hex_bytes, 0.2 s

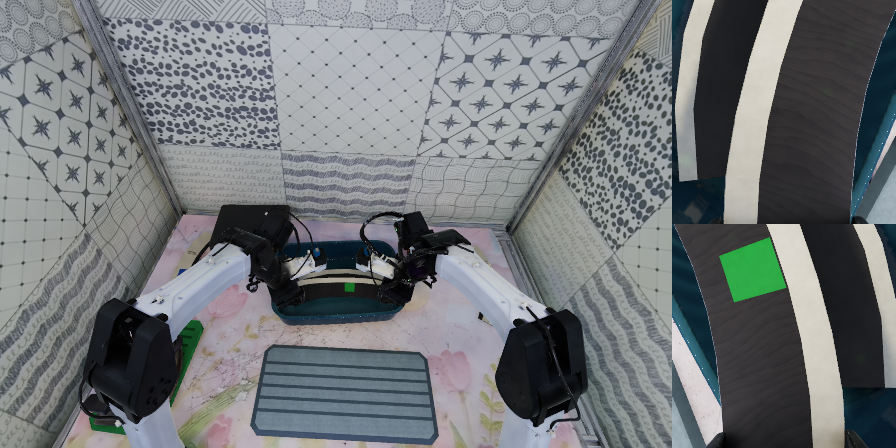R 136 689 439, -34 92 17, 37 -4 93, 55. L -84 690 435, 34 92 19, 41 4 -91, 55. Camera 820, 2 72 69, 100 -2 0

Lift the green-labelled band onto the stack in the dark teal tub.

88B95884A81B7FE7D287D8676C384280D7FB7BE869
